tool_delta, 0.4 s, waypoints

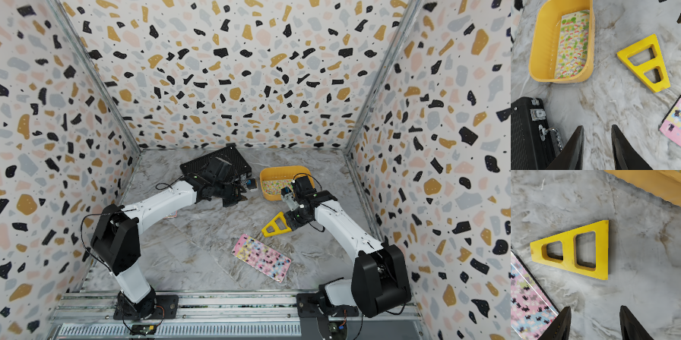R 154 775 391, -14 96 23, 87 2 49, 45. L -37 722 471, 62 73 29, 13 27 -95, 29. Camera 880, 1 77 64, 100 -1 0

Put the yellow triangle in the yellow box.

R501501498499503498501 L504510502494501503501
